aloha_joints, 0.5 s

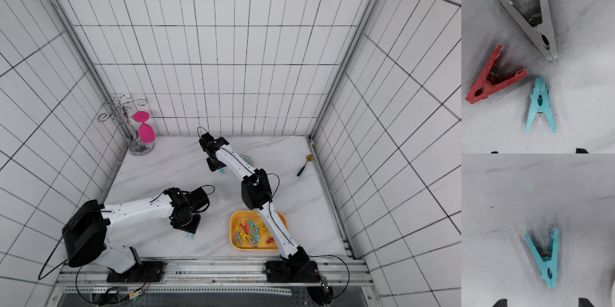R joints 36 150 146 -72 13 13, 471 -9 65, 32 -5 -95, 33 -93 16, 48. L joints -52 88 55 -58 0 -37, 151 109 63, -1 0 -100, -26 -96 0, 46. Camera -134 -63 887, 64 0 -77, 0 -100 0
[-0.915, 1.531, 0.959, -1.010, -0.002, -0.653, 0.51, 0.624, 2.623, 2.542, -1.251, 0.223, 0.236, 0.52]

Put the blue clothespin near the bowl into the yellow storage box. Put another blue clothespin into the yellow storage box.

[-0.915, 1.570, 0.894, -0.907, -0.004, -0.655, 0.51, 0.612, 2.651, 2.511, -1.186, 0.223, 0.230, 0.52]
